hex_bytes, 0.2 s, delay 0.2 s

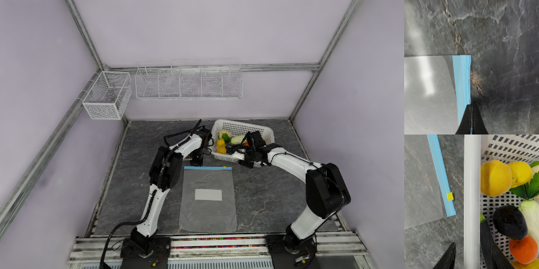R 200 794 498, -32 86 40, 23 -34 91, 43. L -34 866 505, -10 99 0, 4 0 100, 3. Camera 886, 0 77 64, 100 0 0

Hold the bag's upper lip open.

8068117C87F58098128C08077FA7F48048017F1FFF
